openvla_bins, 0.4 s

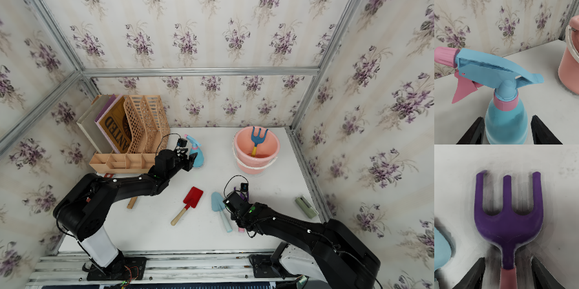R 110 290 771, 3 19 98, 100 6 -4, 50. L -127 39 827, 46 -45 77, 88 37 -31, 50. Camera 795, 0 -65 -76

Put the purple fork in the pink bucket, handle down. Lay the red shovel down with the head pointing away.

128 122 104 112 127 129 143 116 153 100 90 112 140 143
